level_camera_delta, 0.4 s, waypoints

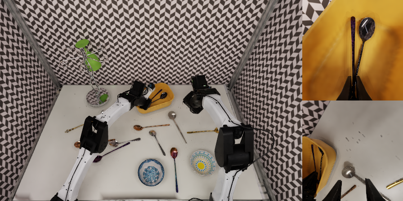R 203 758 573, -9 88 47, 70 39 -60, 39. L -20 852 668, 40 75 52, 76 5 -65, 7. Camera 889, 0 78 62, 100 0 0

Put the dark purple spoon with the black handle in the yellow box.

R500500500500500500501 L497486515508496500493
